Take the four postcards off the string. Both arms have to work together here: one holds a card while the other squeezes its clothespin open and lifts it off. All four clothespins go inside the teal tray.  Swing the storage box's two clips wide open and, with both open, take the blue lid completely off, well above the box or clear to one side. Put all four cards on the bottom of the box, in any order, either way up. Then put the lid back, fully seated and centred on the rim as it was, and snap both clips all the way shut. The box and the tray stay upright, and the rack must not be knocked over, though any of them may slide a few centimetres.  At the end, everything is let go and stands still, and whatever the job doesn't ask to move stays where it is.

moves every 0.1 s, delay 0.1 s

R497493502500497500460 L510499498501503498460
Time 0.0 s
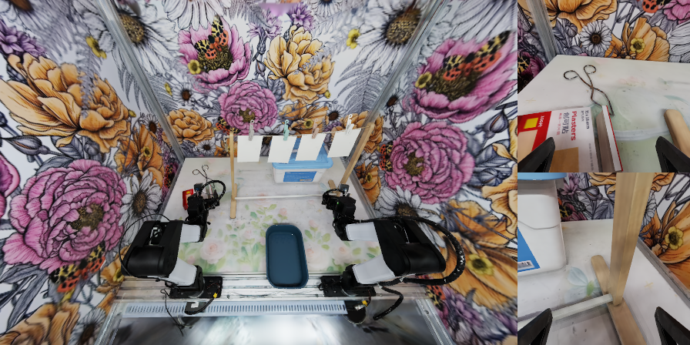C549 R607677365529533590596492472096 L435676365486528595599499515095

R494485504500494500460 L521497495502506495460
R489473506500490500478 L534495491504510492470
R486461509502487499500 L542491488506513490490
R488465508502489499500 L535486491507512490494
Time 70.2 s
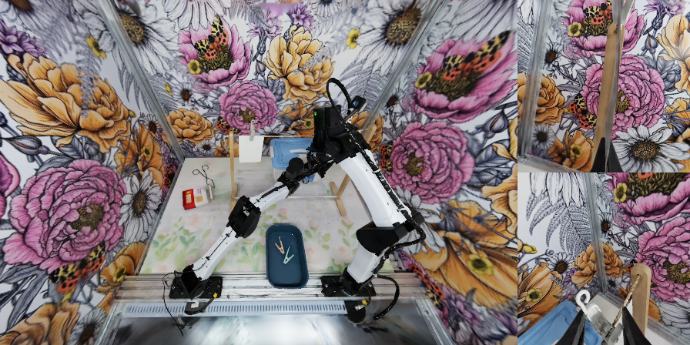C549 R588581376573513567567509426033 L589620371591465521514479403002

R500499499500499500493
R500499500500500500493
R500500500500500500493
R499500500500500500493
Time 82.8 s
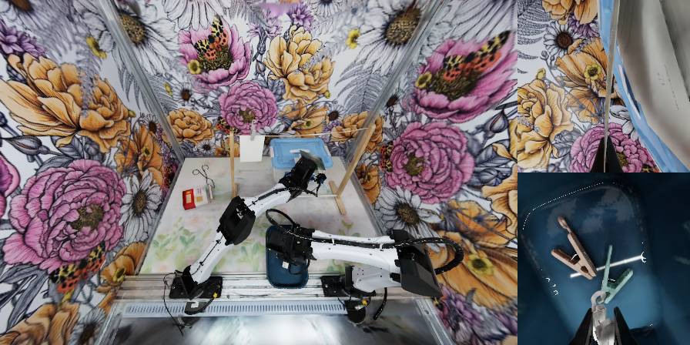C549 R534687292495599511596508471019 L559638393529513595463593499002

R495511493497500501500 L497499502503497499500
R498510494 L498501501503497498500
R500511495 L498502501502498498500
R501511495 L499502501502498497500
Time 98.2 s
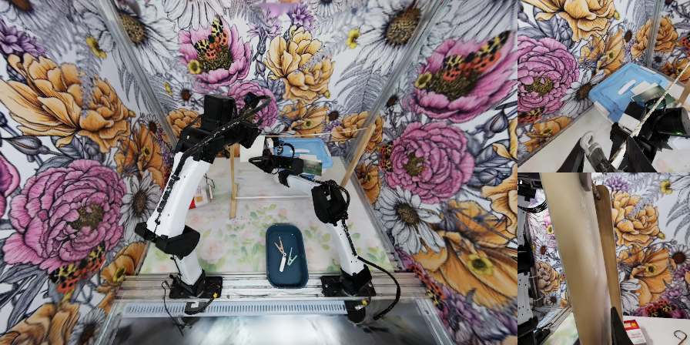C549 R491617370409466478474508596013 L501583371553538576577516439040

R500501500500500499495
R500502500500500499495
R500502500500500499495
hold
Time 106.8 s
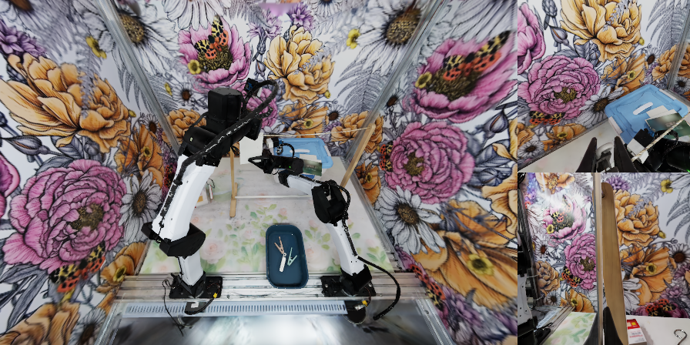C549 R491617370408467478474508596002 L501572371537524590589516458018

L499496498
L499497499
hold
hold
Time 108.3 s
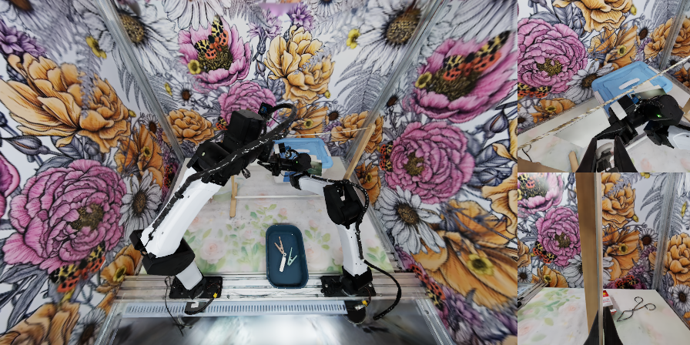C549 R502628378402483495496495600002 L509587357533540585590512459018

R529497511523517488500 L506526481494491491500
R530496512523517488500 L506523482495490490500
R531493512523518488500 L507523483496490490500
R532491511523518487500 L507523484496490491500
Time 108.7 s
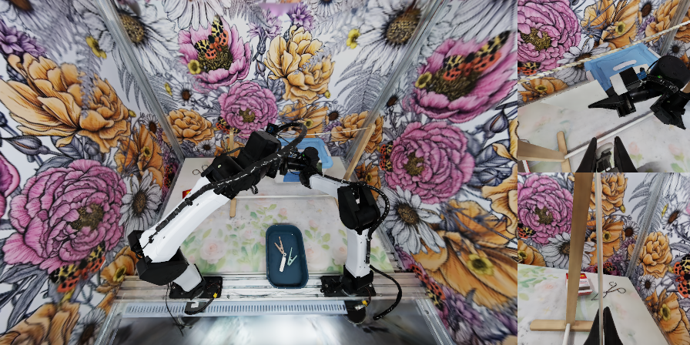C549 R511630381401495508509476597002 L514600350529549582593507464018

R531491510523518486500 L507524484496491491500
R531491510523517485500 L506524484496491491500
R531492509522517484500 L505524484496491491500
R532493508522516484500 L506524484496491490500
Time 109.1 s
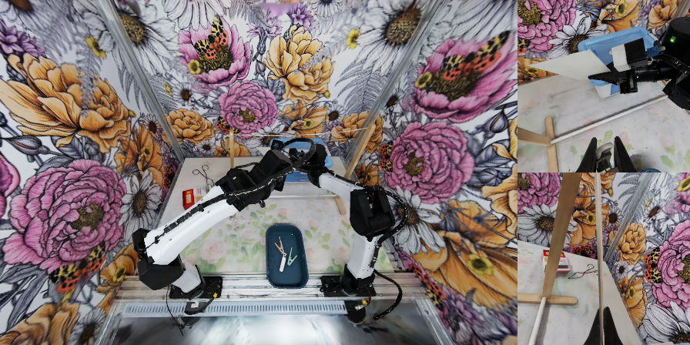C549 R520631385403505525520457588002 L518612344525554580595503468018

R533493507521516483500 L506524484497491491500
R533492507521515482500 L506525485497491491500
R532490507521515481500 L506524485497491491500
R532489506521514481500 L505524485497491491500
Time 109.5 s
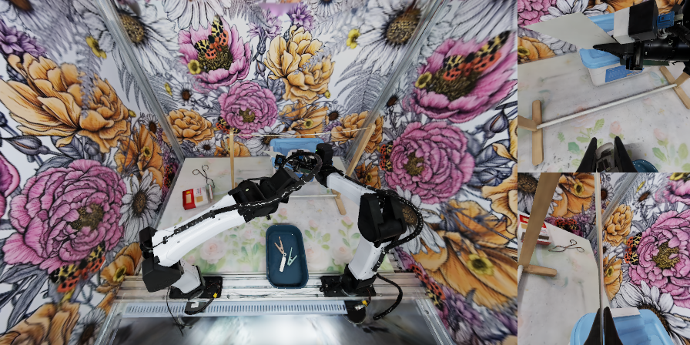C549 R530633389410515541524439576002 L522624339523559578596498473018

R532489505521514480500 L505525485497491491500
R533488505520514480500 L506527485497491492500
R533487506520513479500 L506528485497491492500
R534486506520513479500 L507529486497491493500
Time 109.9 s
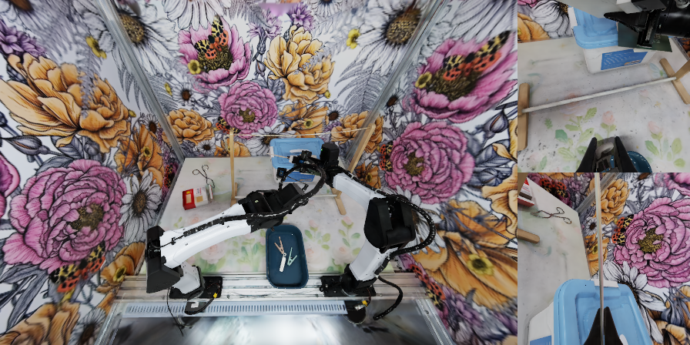C549 R539635391420524555520424562002 L525634333521562576597493479018

R534486505520513479500 L507532486497491494500
R534486505519513478500 L508535487496491494500
R534484505519513478500 L508538486496492495500
R534482505519512478500 L507539486496492496500
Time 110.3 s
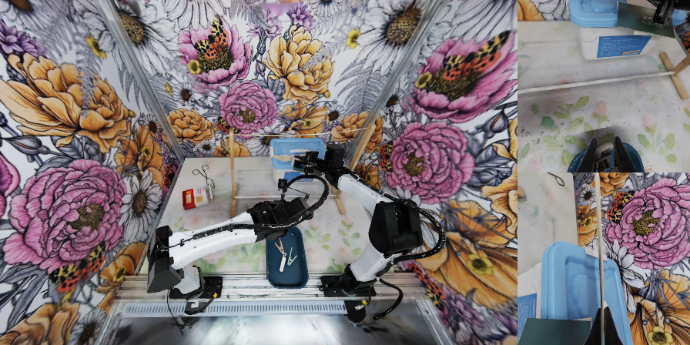C549 R548636394433530568510413548002 L529643327521564574598487484018

R535481505519512477500 L507538486496492496500
R534480505519512477500 L507538487497492496500
R534480505519512477500 L506538486497492495500
R534479504518512477500 L505539486497492496500
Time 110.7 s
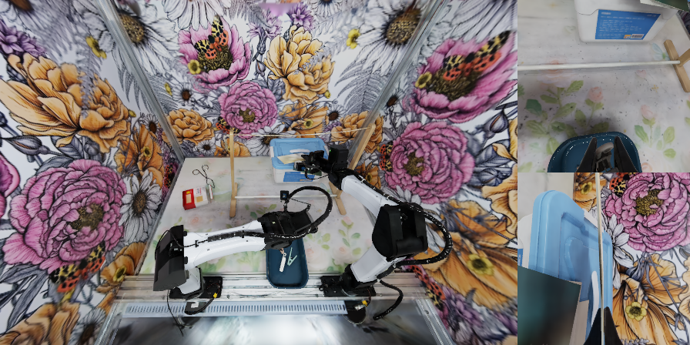C549 R557637396448534579494407536002 L532655322520567571598483489018

R535477505519512477500 L505538486497492496500
R535473506520512476500 L505538486497492496500
R535471506520512476500 L504540486497492496500
R534470506521512476500 L503541486497492496500
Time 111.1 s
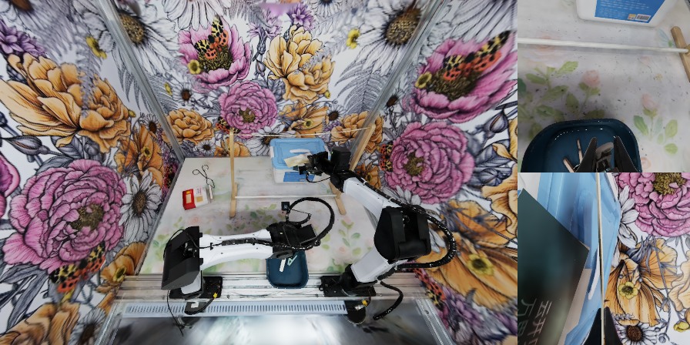C549 R566639398465536586476407529002 L536666317519570569598479494018

R525469504518509483500 L501529491498493497500
R519471502516507487500 L499527495499494498500
R514471501514505491500 L498525497500495498500
R512473500513504492500 L496528497500496500500
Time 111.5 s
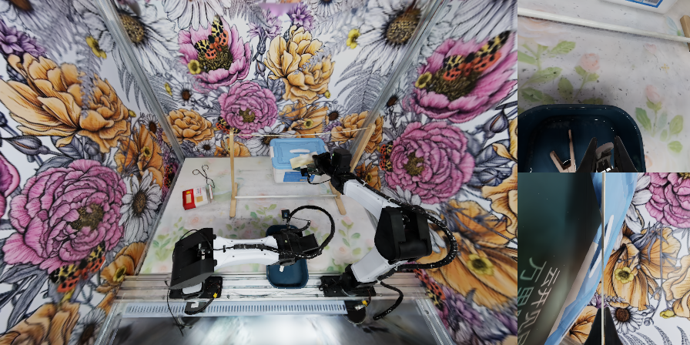C549 R572640400477534591462411524002 L538675313519571568597476499018

R511474500512503494500 L495528496500497501500
R509472500511503496500 L495518498501497501500
R507474500511502497500 L495515500501497501500
R505475499510501498500 L494514500
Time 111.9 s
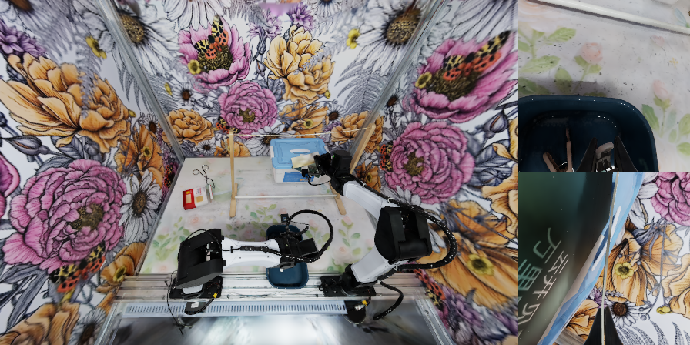C549 R575641400481532593458412522002 L538681312518572567597475501018

R504478499509501499500 L493516500501498502500
R503478499509501499500 L491517500501498503500
R503479499508501500500 L492517500501498503500
R503480499508501500500 L492516500501498503500
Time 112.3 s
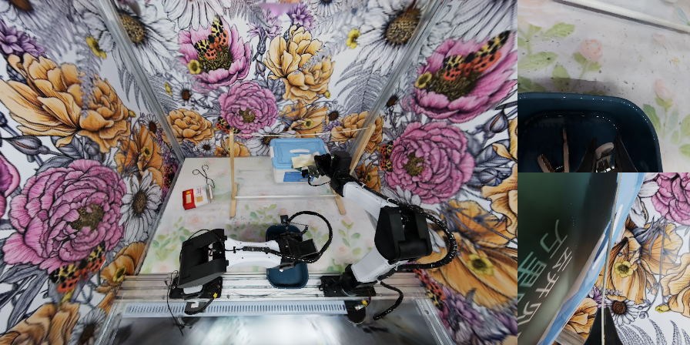C549 R575642400482531593457412521002 L539683312519572567596474501018

R503480500508500500500 L492515500501498503500
R502479500508500500500 L492512500501498503500
R502478500508500500500 L492510500501498503500
R502479500507500500500 L491508500501498503500
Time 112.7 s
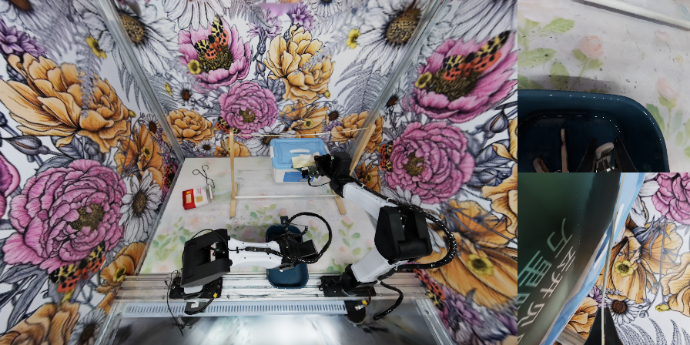C549 R575642400482530594457412520002 L539686312519572567596473501018

R502479500507500500500 L491508500501498503500
R502480499507500500500 L490508500501498503500
R502481499506500499500 L491507500501499503500
R501483499505500499500 L494504500
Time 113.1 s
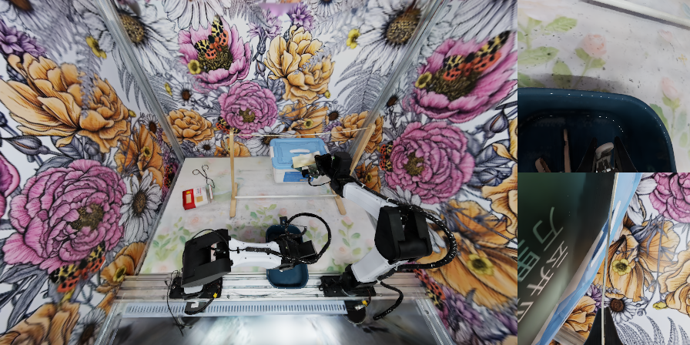C549 R575640400482528594457412519002 L538687312518572567597474502018

R501486499504500500500 L497501500
R500490499
R500495500
hold
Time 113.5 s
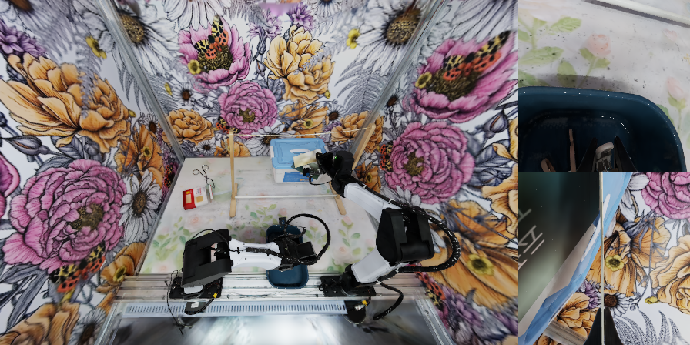C549 R576637400482525595457411515002 L537688312516571568597476502018

hold
hold
R500501500500500500540 L500500500500500500525
R500500500500500500540 L500500500500500500525
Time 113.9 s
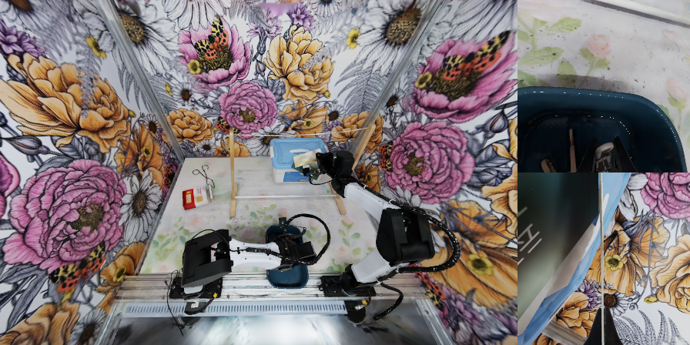C549 R576636400482524595457411515010 L537688312516571568597476502023

R500501500500500500533 L500500500500500500514
R500501500499500500512
R500501500500500500506
hold
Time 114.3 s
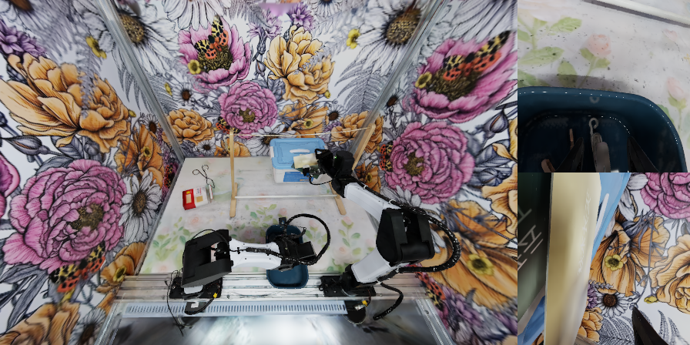C549 R576636400482524595457411515052 L537688312516571568597476502042

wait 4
R510495501 L499489495
R520490502 L498478489
R530485504500502502500 L496463488
R532479505499502503500 L497447491
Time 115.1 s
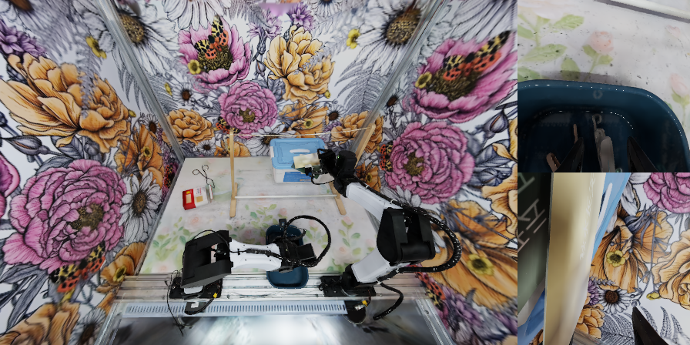C549 R581636400484524596457411516052 L536688310515572568598479502042

R520480504499501503500 L499448497501499497500
R507487505498504509500 L497455512503499499500
R497497506496508515500 L495467523503499502500
R495502508495511520500 L495471533503500504500
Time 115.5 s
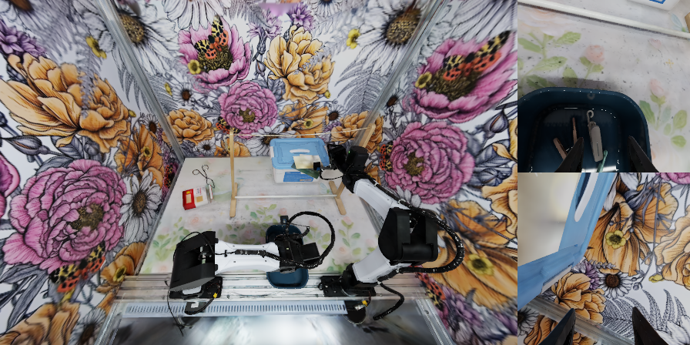C549 R590631402489523597462409517052 L536676309516571568597476502042

R495502511495514523500 L496469542504500504500
R500506513495516524500 L498468544505501504500
R504512515494517525500 L499471543505503504500
R505518515493518525500 L500475543504504505500
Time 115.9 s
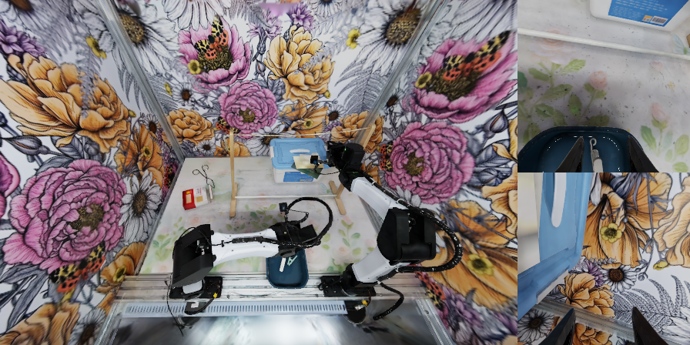C549 R588627404496521598482404520052 L535669322512569571598479504042

R506520515493518525500 L501477544504504505500
R505519514494518525500 L504478545504504505500
R506517514495518525500 L506479544504505504500
R504516511495513519500 L507484530503505502500
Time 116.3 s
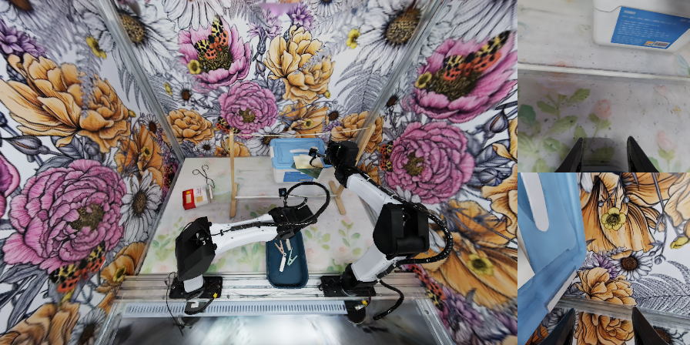C549 R591629408507525597508403524052 L532664336507566574599485503042

R504517511496513519500 L506483530503506501500
R504518511496513520500 L507482533503506501500
R501517510496511516500 L508483529502505500500
R501517511496512517500 L507481535503504500500
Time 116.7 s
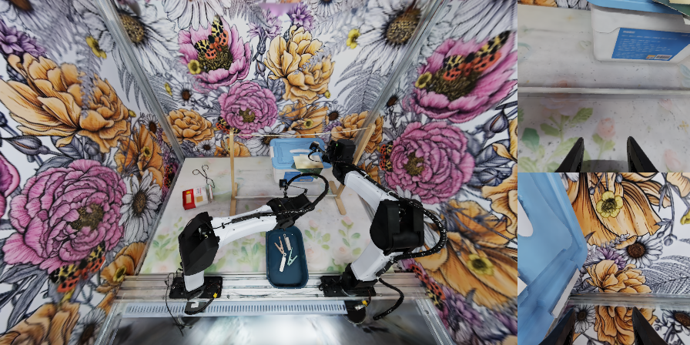C549 R593630410514527595528407522052 L532661345506564576599490501042

R502518511496513519500 L507481536503505500500
R501517510496510516500 L508484529503505499500
R502519509496512517500 L506482534503505500500
R502520510496513519500 L506481536504506500500
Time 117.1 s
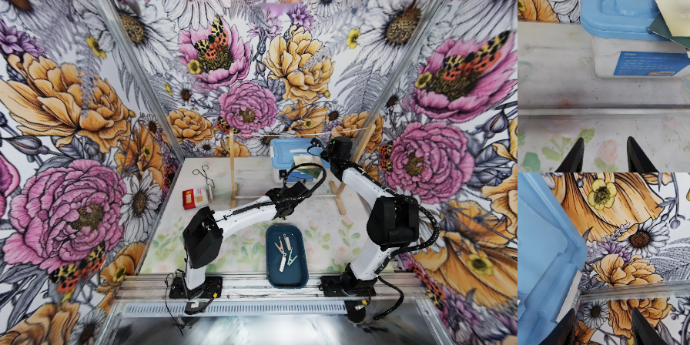C549 R595631412520530593544412519052 L531658355504562578600493501042

R500518509497511515500 L508482531503506499500
R501520509497512517500 L505482534504505499500
R501522509496513518500 L506481537505506500500
R500519509497511515500 L509482530504506499500
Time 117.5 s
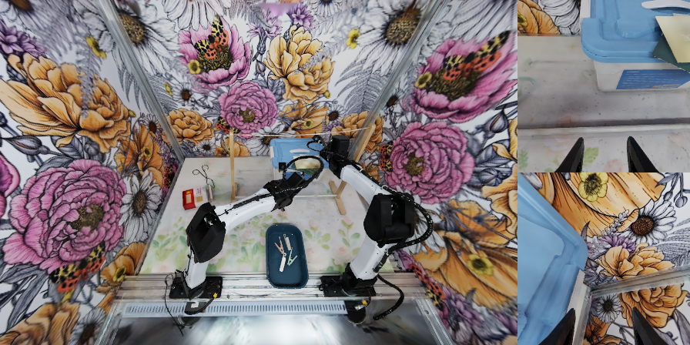C549 R597633414525533591558420513052 L530655365504560580600496499042

R501520508497512516500 L506481535505506499500
R501522508497513518500 L506480538505506499500
R500519508497511515500 L507481532505506498500
R501521508497512517500 L505482536505506499500
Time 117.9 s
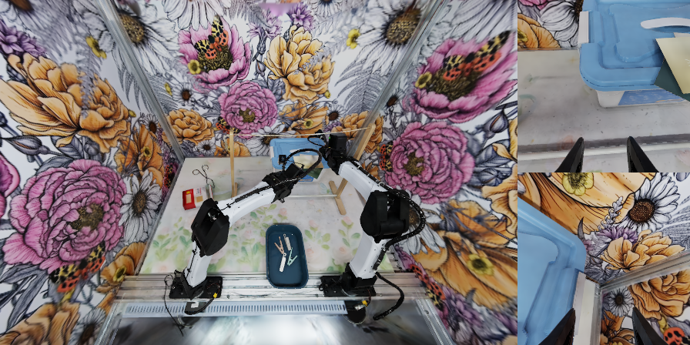C549 R598634416530536588571430505052 L529653375503558582600498497042

R501523507497513518500 L505482538506507500500
R502523508497515521500 L506481546507507500500
R502525508497517522500 L503482549507507501500
R503526506497518523500 L501484549507508501500
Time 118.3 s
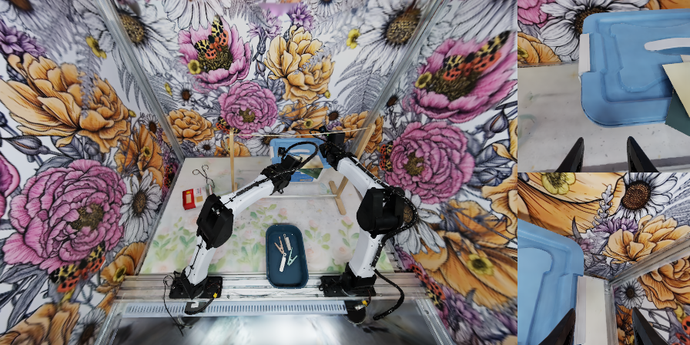C549 R600635418534540585582443495052 L528651386503555584600501495042

R503527505497518524500 L502484547507508501500
R503527502496518524500 L502484545507509502500
R503525501495518524500 L502484543507510502500
R503524499495513517500 L503485529505509501500
